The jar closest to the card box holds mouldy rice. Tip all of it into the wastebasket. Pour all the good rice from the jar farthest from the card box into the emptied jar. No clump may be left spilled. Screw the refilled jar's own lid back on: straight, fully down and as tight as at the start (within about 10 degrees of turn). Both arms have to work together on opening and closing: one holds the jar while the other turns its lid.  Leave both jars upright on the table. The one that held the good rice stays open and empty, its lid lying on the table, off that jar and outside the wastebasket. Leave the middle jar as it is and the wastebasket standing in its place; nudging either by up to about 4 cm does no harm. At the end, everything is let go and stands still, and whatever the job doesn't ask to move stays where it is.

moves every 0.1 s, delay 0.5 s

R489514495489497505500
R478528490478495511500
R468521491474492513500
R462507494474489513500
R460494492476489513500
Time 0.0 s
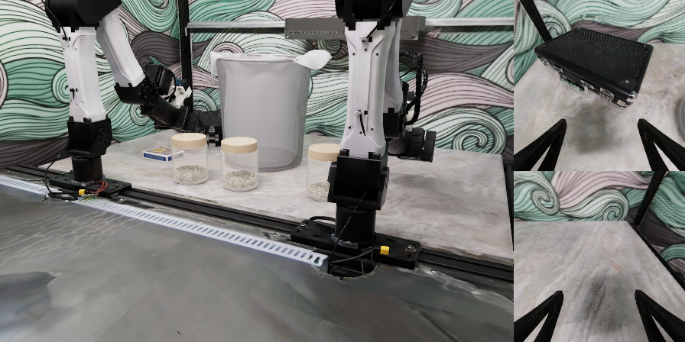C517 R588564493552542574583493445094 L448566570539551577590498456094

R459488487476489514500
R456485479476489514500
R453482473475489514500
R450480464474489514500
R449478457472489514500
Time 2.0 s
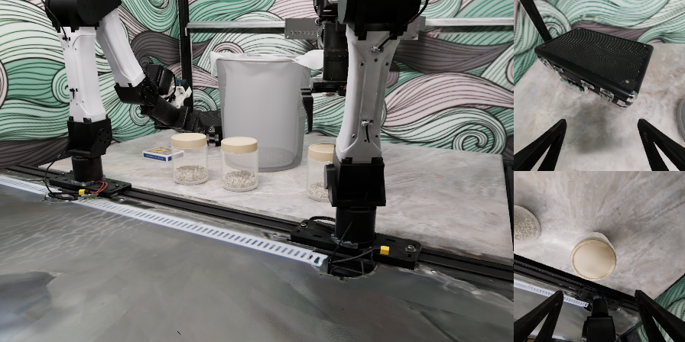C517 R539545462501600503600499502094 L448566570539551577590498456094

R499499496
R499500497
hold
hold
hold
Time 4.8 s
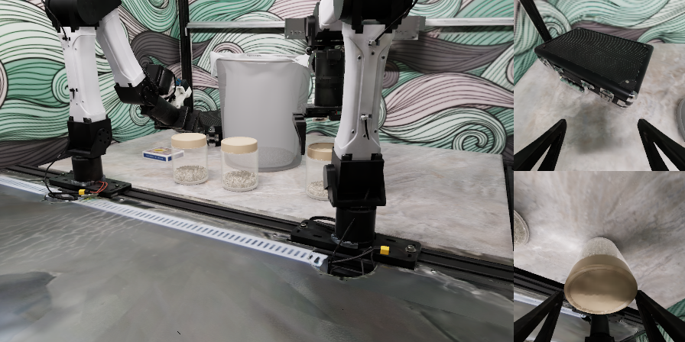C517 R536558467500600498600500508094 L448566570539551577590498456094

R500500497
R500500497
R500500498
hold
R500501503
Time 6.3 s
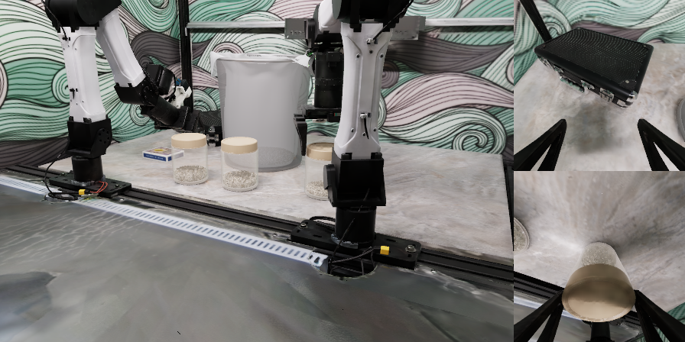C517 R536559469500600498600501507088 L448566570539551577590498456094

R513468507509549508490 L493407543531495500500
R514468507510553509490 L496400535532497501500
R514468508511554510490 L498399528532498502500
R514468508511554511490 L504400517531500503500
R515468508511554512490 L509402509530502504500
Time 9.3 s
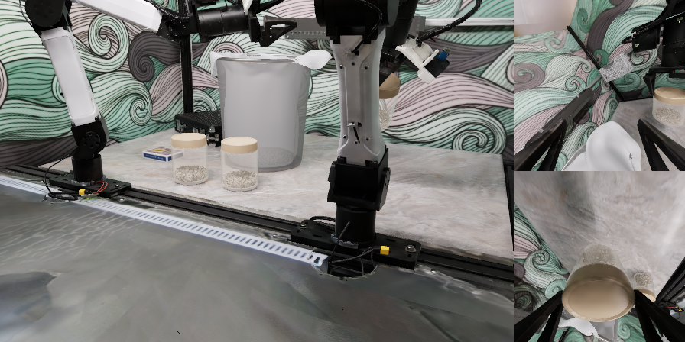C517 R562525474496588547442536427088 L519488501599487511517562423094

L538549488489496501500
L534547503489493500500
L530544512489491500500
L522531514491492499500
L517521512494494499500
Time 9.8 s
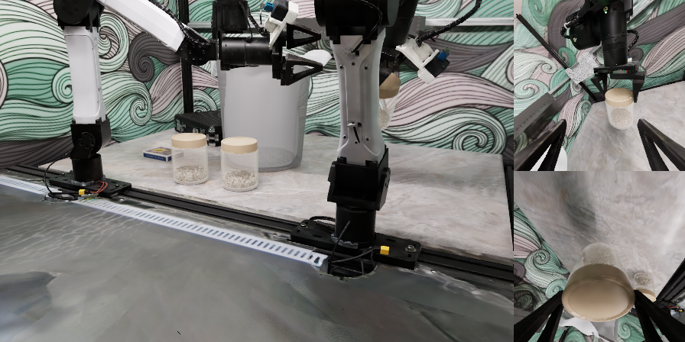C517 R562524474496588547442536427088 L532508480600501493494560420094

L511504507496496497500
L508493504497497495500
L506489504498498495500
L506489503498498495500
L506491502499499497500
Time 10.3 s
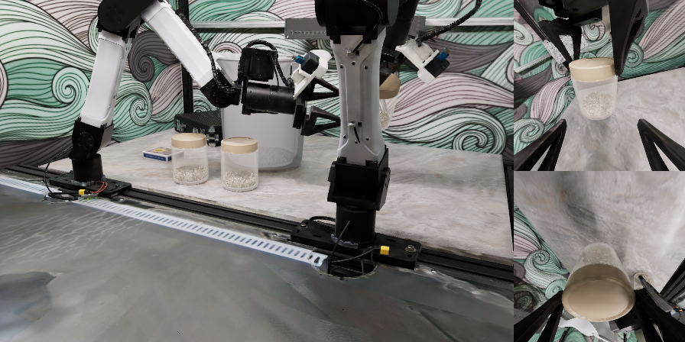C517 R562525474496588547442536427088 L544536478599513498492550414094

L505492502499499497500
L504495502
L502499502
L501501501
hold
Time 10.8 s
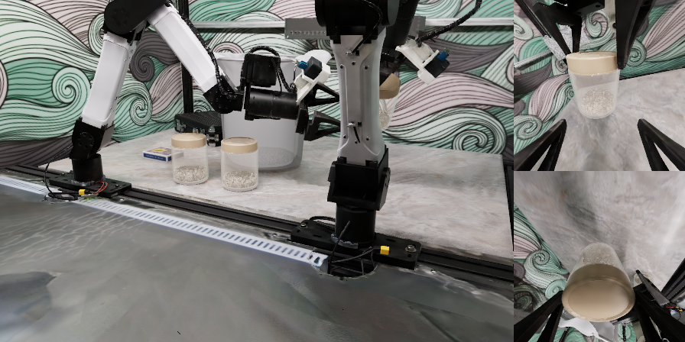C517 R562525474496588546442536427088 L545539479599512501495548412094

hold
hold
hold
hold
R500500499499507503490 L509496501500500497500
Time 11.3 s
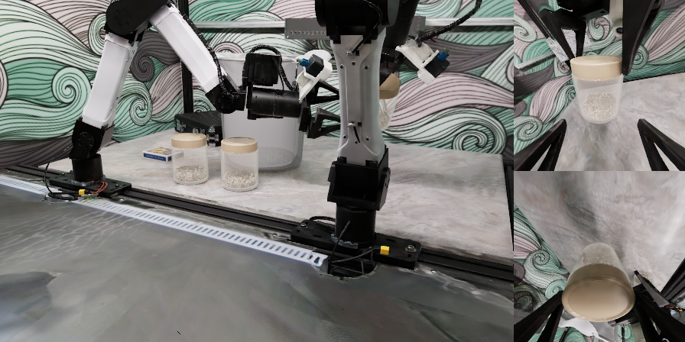C517 R562525474496588546442536427088 L547538480600510501496547412094

R500501499499514507490 L517491501500500493500
R500501500499512507490 L525491500499500491500
R500500499499509504490 L526494500499500491500
R500501499500504502490 L525496500499500491500
L524496500500500491500
L522498500500500492500
L521502500500500493500
L513502500500500496500
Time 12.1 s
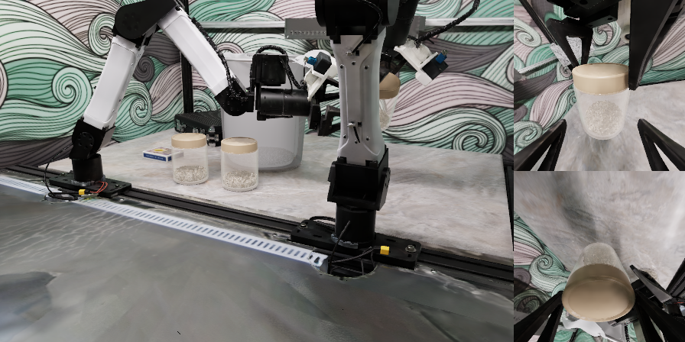C517 R562525474496589546434532433088 L553535480600504501499547412094

L506502500
hold
R500498501
R500498501
R500498500
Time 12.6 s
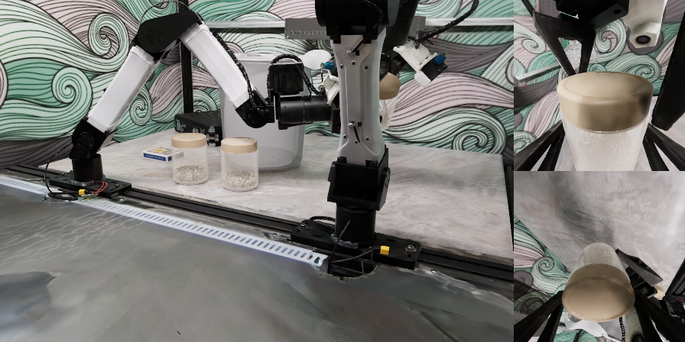C517 R562525474496589546432531434088 L563535480600493501504546411094

R500498500
hold
hold
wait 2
R500500500500497498490 L500501499500500500460
R500500500500494496490 L500501499500500500460
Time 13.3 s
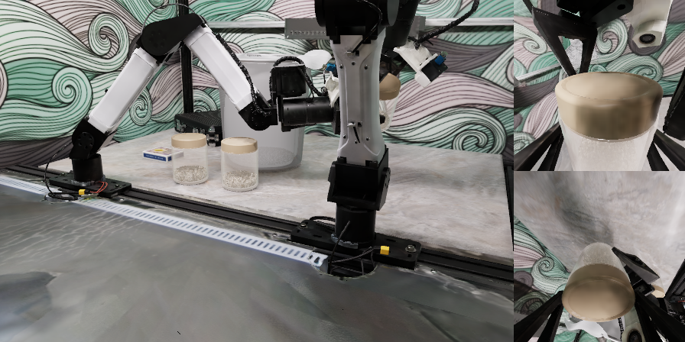C517 R562525474496589546431531434088 L563536480600492502505546411094

R500501498499474486490 L500501500501500500460
R500502497499454475490 L500501500501500500460
R500502497499441468490 L500501500501500500460
R501502496499436464490
R501503495499435463490 L500502499
R502503496499436464490
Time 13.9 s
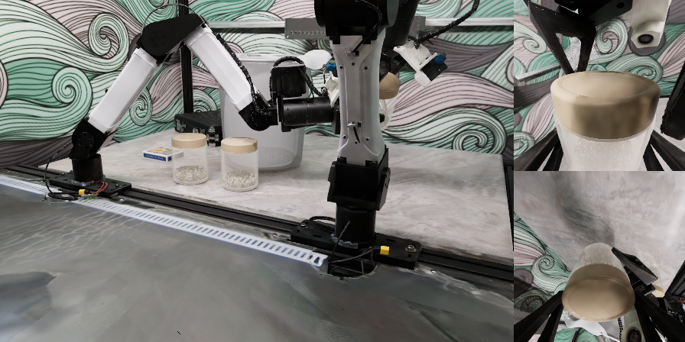C517 R562525474496588547434533432088 L564536480600492502505545411085

R502502496499439465490
R503502496499443467490
R502502497499462478490
R502501497498481488490
R501502497497492495490 L499496498
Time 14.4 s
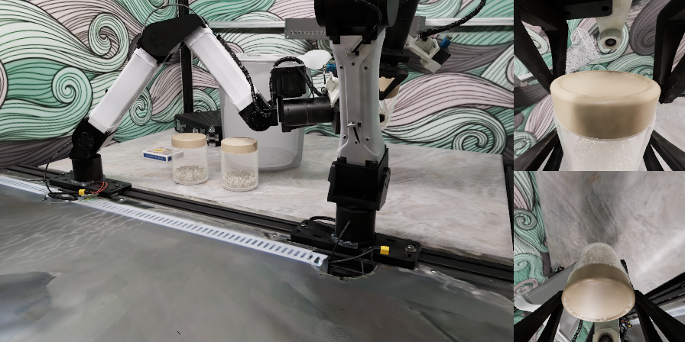C517 R562525474495588547500547412088 L564535480600492503506546411085

R498503496497496498490 L499491498
R497498493496497499490 L499489497500501497490
R497493489496497500490 L499489498499501497490
R497488487496497500490 L499489498499501497490
R498487486496497500490 L499489498
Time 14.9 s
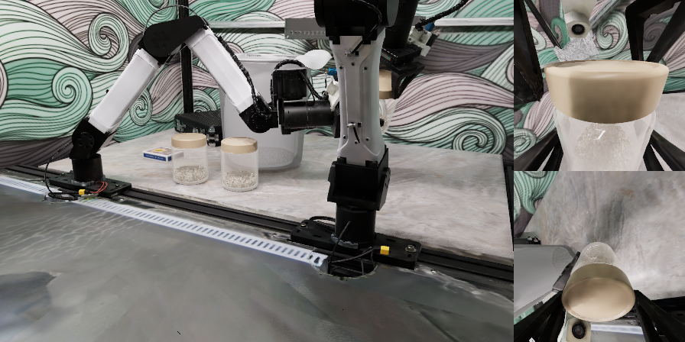C517 R562525474497589546553540426088 L564538481600495503505546412085

R504491487496498501490 L499489499
R511494490496500501490 L499489500
R509500492495499501490 L499490500
R503506495494498502490 L499490501
R498510495493498502490 L499490500
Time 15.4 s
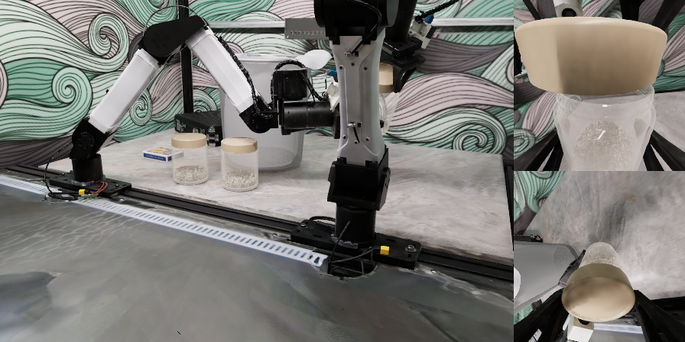C517 R562521473497588547556541428088 L564539481600495502504546412085

R497509495493498503490 L499490500
R498509495494499502490 L499491501
R498509495494499502490 L499492501
R498508496495499502490 L499493501
R499506496496499501490 L499494501
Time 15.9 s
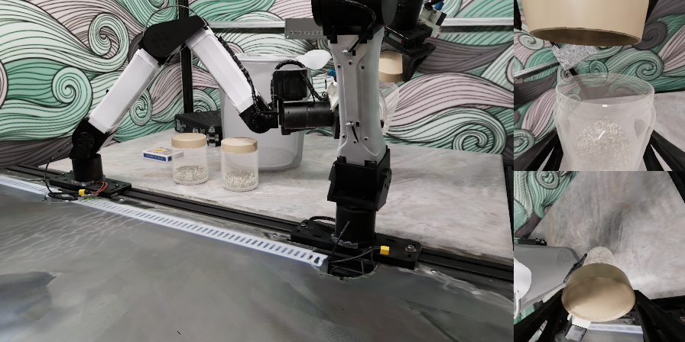C517 R566516472499587550557541429088 L564539481600495502504546411085

R499503497 L499495501
R500501498 L499495501
L499497500
hold
hold
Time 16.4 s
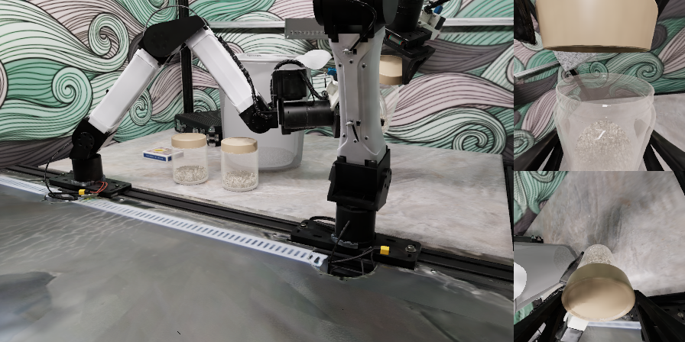C517 R565518471497589546557540428088 L564538481600494502505546411085

L500503500
L500503500
L500503500
L500503500
L500503500
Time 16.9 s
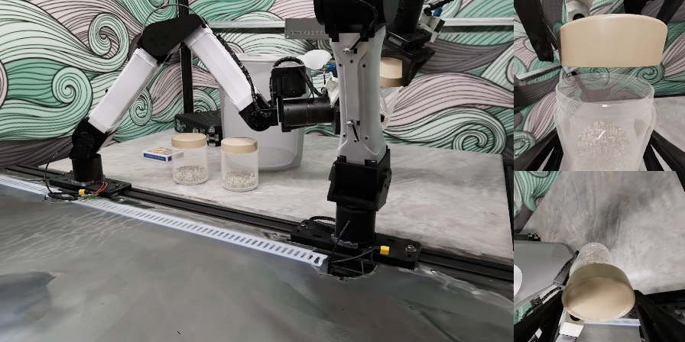C517 R565519470496590544557538427088 L564536481600492502505546411085

L500503500
L500503500
R511497499500498499490 L489500498501501499490
R521494497499497498490 L478497496500502497490
R534513501493495496490 L463493482500511496490
R537536506487493495490 L454484468499519494490
R538562507481490495490 L447472449498531493490
R542576507479490494490 L443465435497540492490
R543582504480489493490 L435462437497543492490
R543582503481489492490 L427465445498544492490
R541581501483489493490 L420472463499540495490
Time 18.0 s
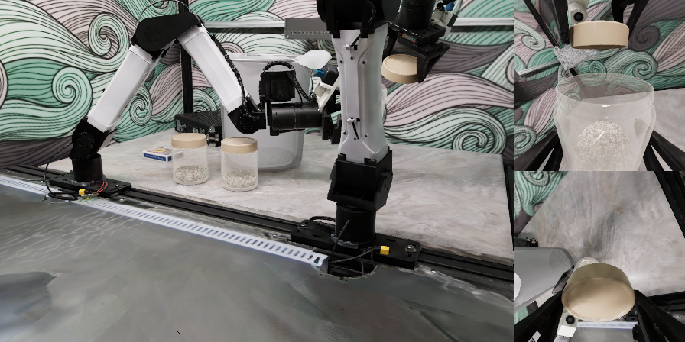C517 R572517470500590544558536427088 L558539480600495501503546411085

R539581499484489493490 L418477476500537496490
R529574497487491495490 L417483496502530498490
R520566495490493497490 L418488507503525499490
R510549495494496499490 L420498515505520502490
R503537495496499500490 L423505520506516504490
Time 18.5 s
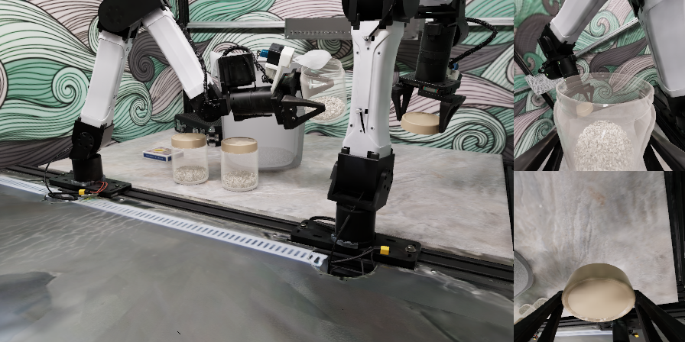C517 R587548473499599516569513429088 L531526459589487456465543417085

R498527493497500502490 L429515528507508507490
R494522491496500503490 L434523533507502510490
R494517491496500503490 L445530536505495513490
R494513491496500503490 L455535539502491516490
R495510491496501503490 L467539542497486518490
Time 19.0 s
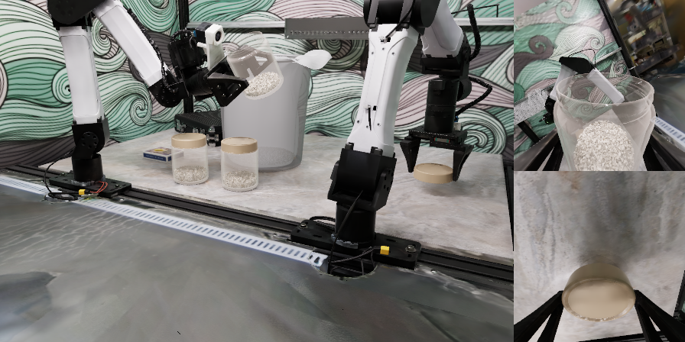C517 R595574472501600501576500435088 L497515461570482431446549432085

R494509491496501503490 L474541547493483519490
R494509491496501503490 L480541552488479518490
R494509491496501503490 L482540556485477516490
R495508491497501503490 L483540561481474515490
R496505493497501502490 L482538565479473513490
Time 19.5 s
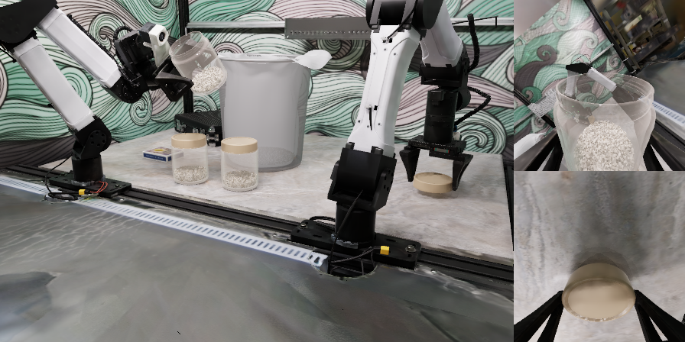C517 R595578472501600501576500435088 L471517476576491435453561436085

R498502496 L483537564477474511490
L484536560476477510490
L487536554476481510490
L489538551475484511490
L493545539474489513490
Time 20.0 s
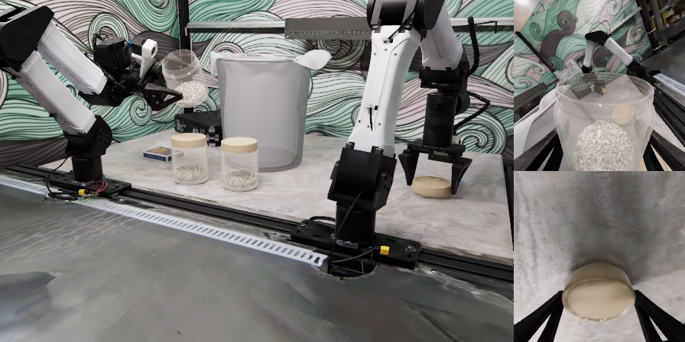C517 R594580471499600499576500435088 L461525495592499461468556423085

L496551527472493514490
L501554511472500514490
L504551500474506514490
L509549494478511511490
L514547488480516507490
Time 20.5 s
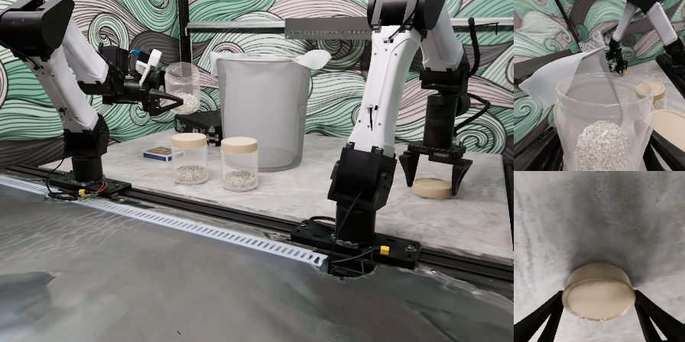C517 R594580470499600498576500435088 L455535520600504494493539408085

L512545487484513500490
L508542490486509493490
L501533487485504492490
L499525484483502492490
L498511482483502492490
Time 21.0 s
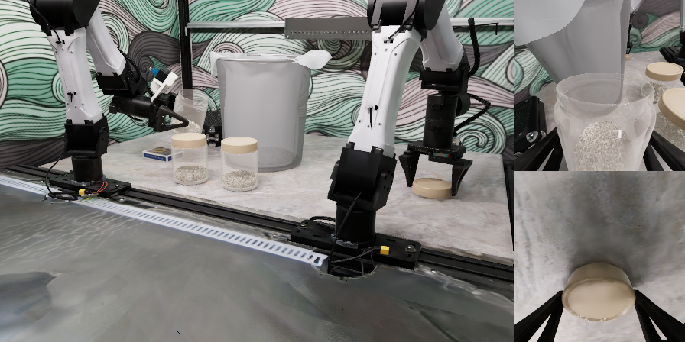C517 R594580470499600498576500434088 L457553530597522492488517402085

L498502483484501492490
L499497484484501492490
L499497485484501493490
L498497484482501494490
L498497483481501494490
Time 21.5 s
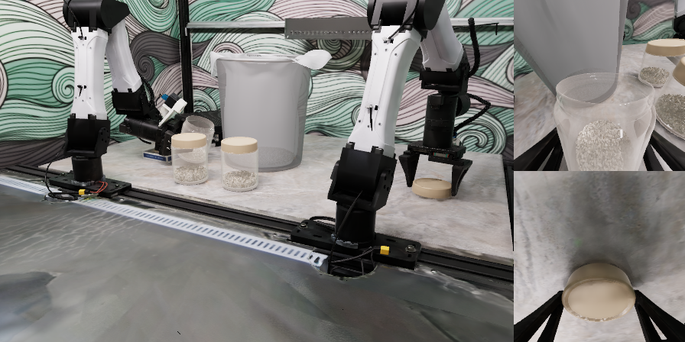C517 R594580470499600498575500434088 L459569529596524483480511403085

L498497484482500494490
L499496487486500496490
L499496490489500497490
L499496494492500498490
L499497496494500499490
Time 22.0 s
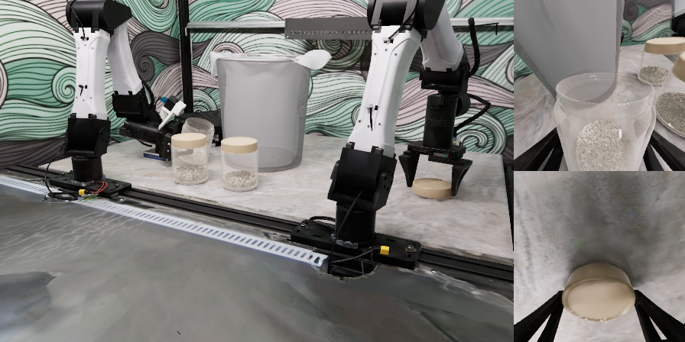C517 R594580470499600498575500434088 L460570529596521482479511403085

L500498498496500500490
hold
hold
hold
hold
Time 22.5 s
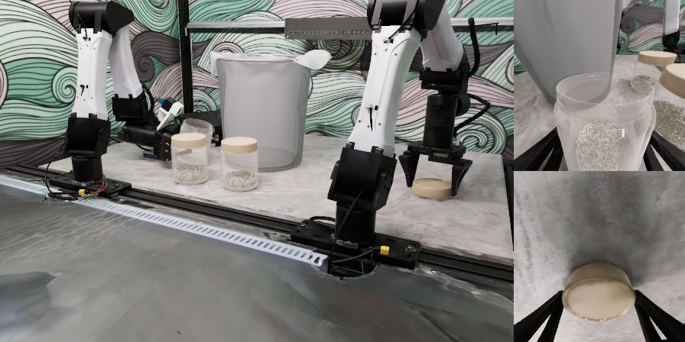C517 R594580470499600498575500434088 L459570526597515479479502402085

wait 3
R498499499500500501514 L500500501501500500514
R497499497499500501507 L500500501501500500509
R494488494497500503506 L500500501501500501509
R491477491496500504500 L499504500
R493460493497500503500 L490505499499496505500
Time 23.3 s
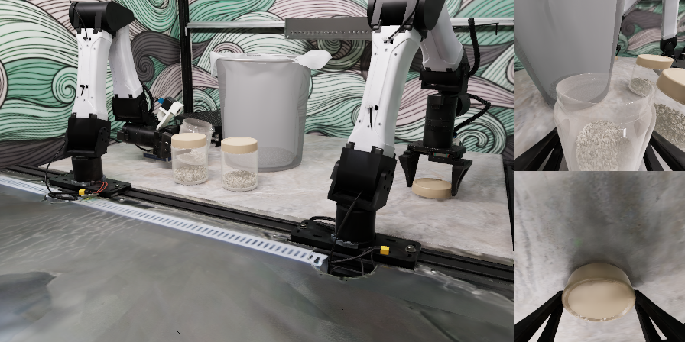C517 R594580470499600498575500434088 L459569525597513479479498402085

R494448494 L481503499498491507500
R500446500502500499500 L471498496496486510500
R504449504505500496500 L465494490493483513500
R501467502504500497500 L469484486490485516500
R497482498 L475477482488488519500
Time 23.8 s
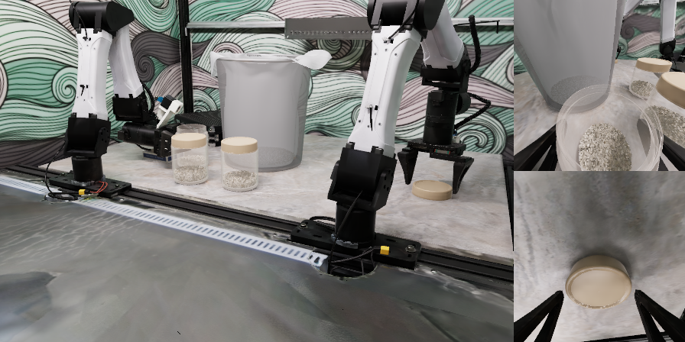C517 R593578469497600496575500434094 L460568525597511479479499402093

R496490497 L487470478489496523500
R497491498 L494466477490501527500
R498491499 L503474472490507535500
R499492499 L508485462488510542500
R499492500 L506501455486509547500
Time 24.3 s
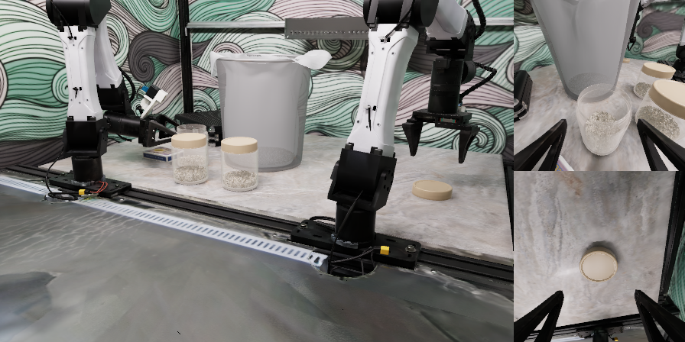C517 R595562471499600498575499434094 L449560526598518498499497400093

R499494500 L498510458487504549500
R499498500 L489515465491497549500
L483516471495493549500
L478513479501487547500
L476510486505483545500
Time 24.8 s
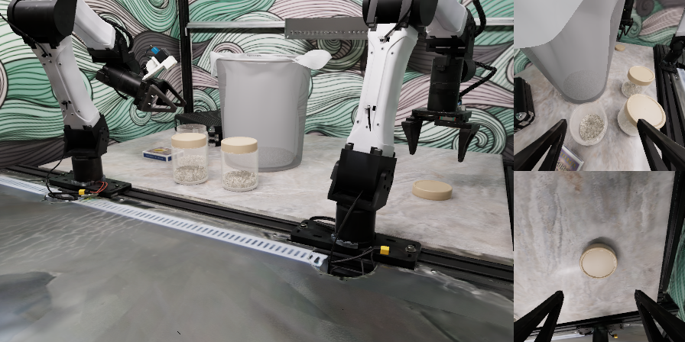C517 R594561470499600498575499434094 L452542517588547490490498401093

L476508493510478543500
L477505499514474541500
L484505503515471539500
L489506505517468537500
L497507505514474529500
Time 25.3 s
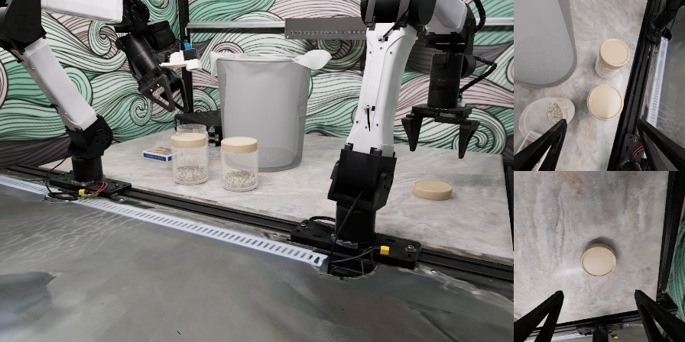C517 R594560470500600499575499434094 L453542499552582477486482403093

L503508505511481521500
L502505509509487512500
L500502511508491506500
L498500511508495503500
L498499511508497502500
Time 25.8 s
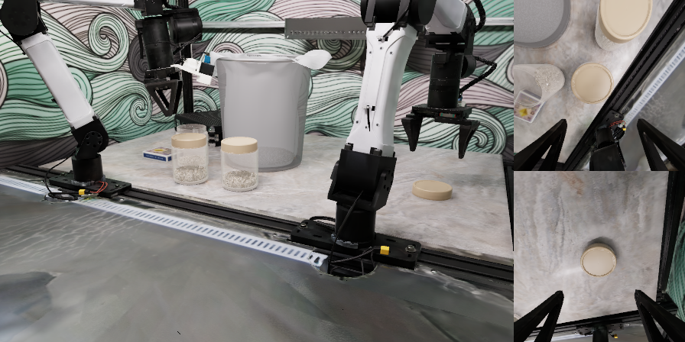C517 R594560470500600499575499434094 L451543490512599490510489401093

L499499511508499501500
L499499511508499501500
L500499510506500501500
L500499508505500501500
L500500505503500500500
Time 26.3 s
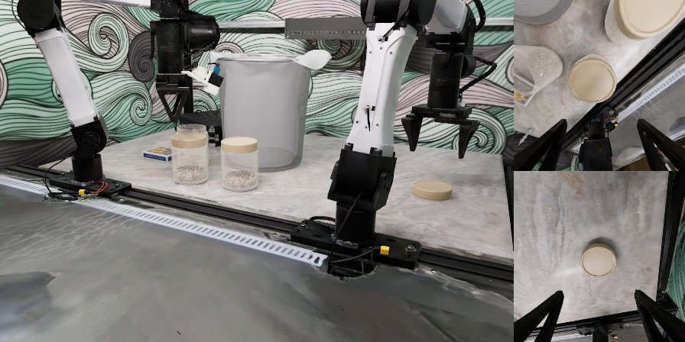C517 R594560470500600499575499434094 L452544489500600492524492403093

L500501502
hold
hold
hold
L506510501500500497500
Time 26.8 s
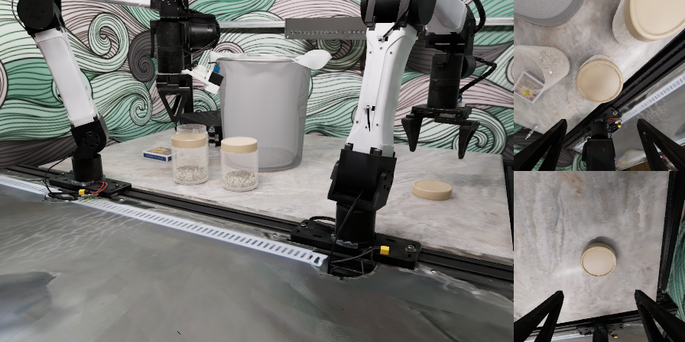C517 R594560470499600499575499434094 L452544491499600498525498403093

L512519502501500494500
L511530502501500494500
L510534501501500494500
L510528501500500495500
L511522502500500495500
L515513503500500496500
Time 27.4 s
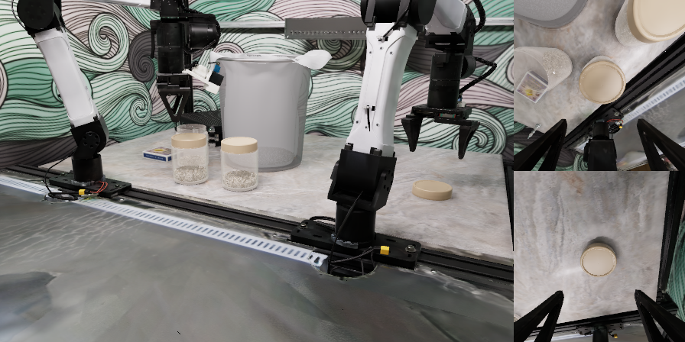C517 R594560470499600499575499434094 L452545492500600500525500403093

L516510503
L517508503499500500500
L517506504
L515502503
L511499502
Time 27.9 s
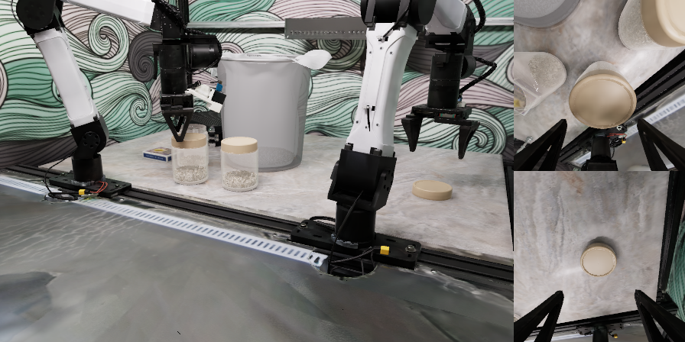C517 R594560470499600499575499434094 L454555492502600500525500403093

L507498501
L506499501
L505499501
L505499501
L505499500
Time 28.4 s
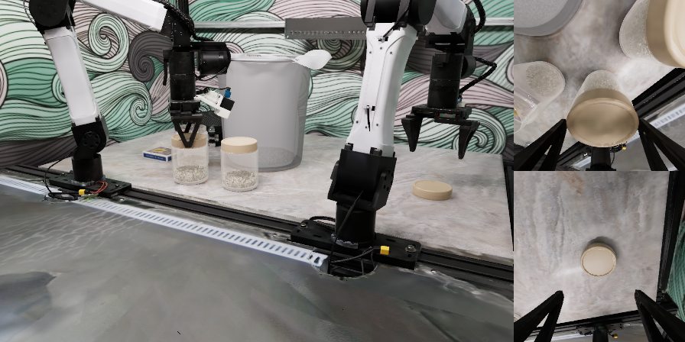C517 R594560470499600499575499434094 L458559493501600500525500403093

L503499500
hold
hold
hold
R501500501 L498501499499501502460
R501500503501499500500 L495501498499500503460
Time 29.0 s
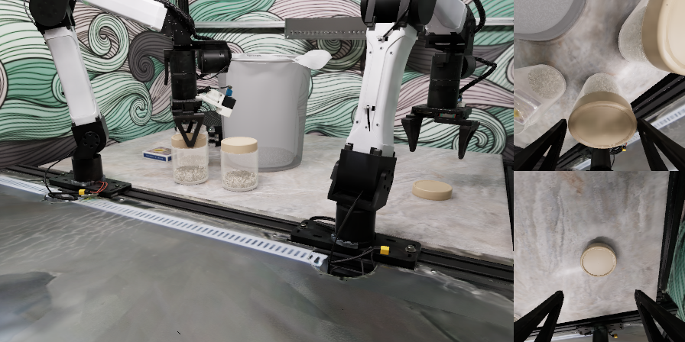C517 R594560470499600499575499434094 L459558494502600500525500403093

R494499510504495499500 L493492497499500504460
R486498517508491497500 L489483497499500505460
R467494526515484495500 L484468495499496502460
R452486536522477493500 L482457494500493498490
R438474543531473492500 L480446492500485489490
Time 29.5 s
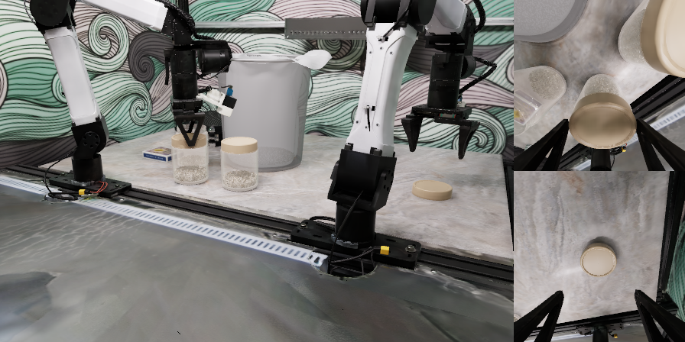C517 R594560470499600498575499434094 L460558494502600500525500403087

R431468548537471492500 L478437490501479481490
R424467544541469494500 L492433491498473472490
R420465541544469495500 L506433492495470466490
R418462535546468497500 L524448494491473468490
R417457532549467499500 L537460495488478469490
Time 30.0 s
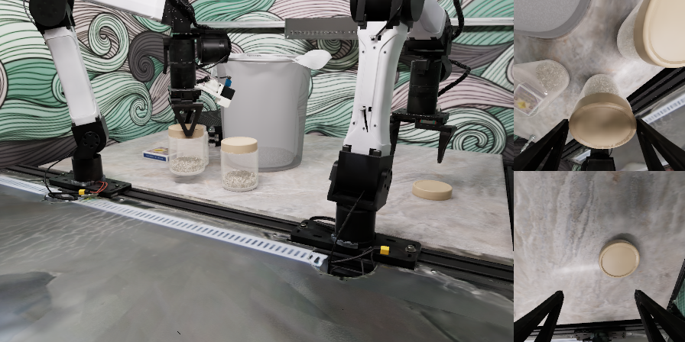C517 R582562475500600507585503447094 L458550493502600500528499404087

R417452526550467501500 L536476496490485477490
R416447521552466503500 L531484497493491483490
R417441513553466504500 L523487498497495487490
R418436507554466505500 L517490499498497490490
R422431498556468505500 L514490500499498491490
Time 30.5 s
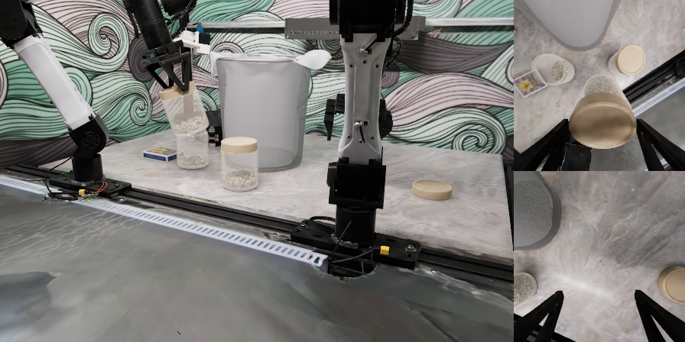C517 R552556483495590543598512486094 L455529491531595503551487415087

R425426492557470505500 L512491500500499492490
R434425489557475504500 L512491500500499492490
R442423489556480504500 L512491501501500492490
R452433495552488502500 L511491501501500493490
R459442500547494501500 L508493500501500494490
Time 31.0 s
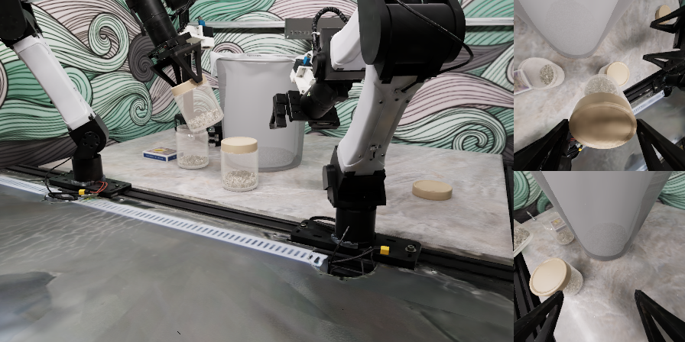C517 R516547483461554575591509541094 L462526489543590500559473424087

R467465506534498498500 L505495500501500496490
R473483508523500496500 L502496500
R486480507517502500500 L499498500
R495474505514502503500
R501467504513503506500
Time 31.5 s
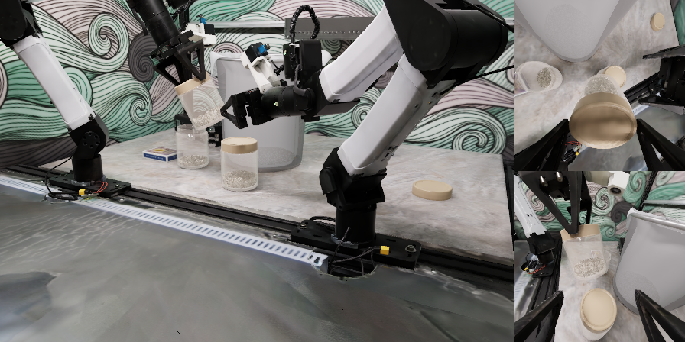C517 R491535477434517573571483568094 L464525490546589501558471424087

R501468503511502506500
R500471502510502506500
R500473501509501505500
R500475501508501505500
R499480501506500504500
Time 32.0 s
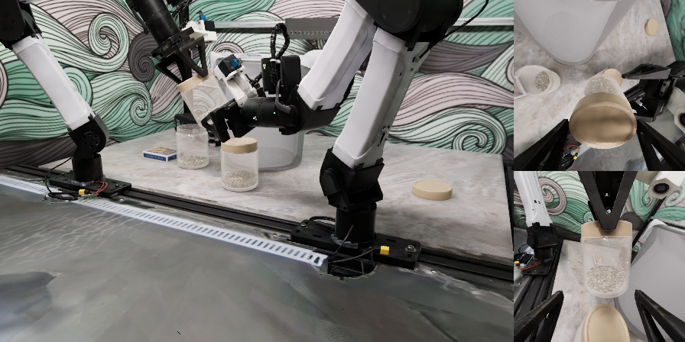C517 R480538478431511572565464567094 L465524489549587501557469424087

R499488501503500502500
R499495501
hold
R499502500
R500503500
